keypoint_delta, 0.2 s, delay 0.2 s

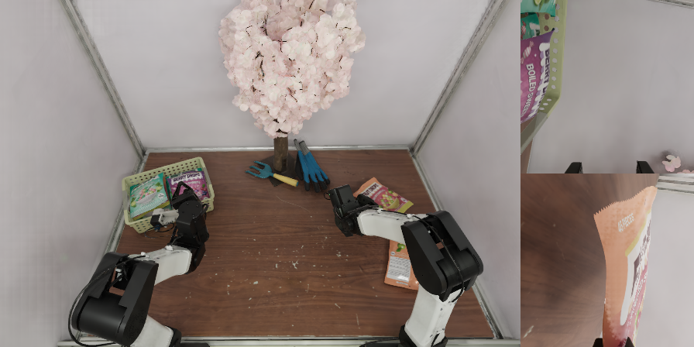R 353 802 527, 70 46 55, 31 -88 35, 10. L -247 696 530, -38 9 92, -21 -98 1, 34. Camera 882, -2 76 64, 100 2 0

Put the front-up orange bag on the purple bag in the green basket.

R499471502503486511497503502 L500500500500499500500499500
